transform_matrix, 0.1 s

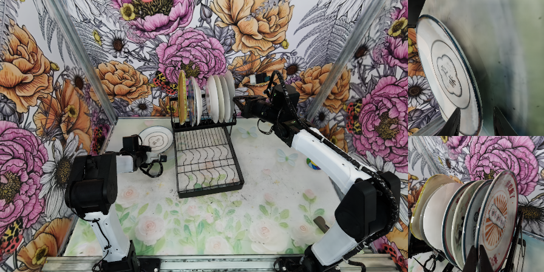R 486 -70 351, 71 69 -16, 61 -71 -34, 4. L 474 325 25, 69 -10 -72, -71 10 -70, 39. Camera -65 57 794, 65 -1 -76, -1 -100 0
right matrix: 0.354 0.610 0.709 0.486 -0.143 -0.713 0.686 -0.070 0.924 -0.344 -0.165 0.351; gripper: 0.004
left matrix: -0.141 -0.711 0.689 0.474 -0.990 0.098 -0.102 0.325 0.005 -0.697 -0.718 0.025; gripper: 0.039

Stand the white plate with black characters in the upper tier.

right matrix: 0.349 0.613 0.709 0.491 -0.129 -0.718 0.684 -0.066 0.928 -0.330 -0.172 0.341; gripper: 0.015
left matrix: -0.142 -0.696 0.704 0.487 -0.990 0.100 -0.100 0.323 -0.001 -0.711 -0.704 0.029; gripper: 0.034
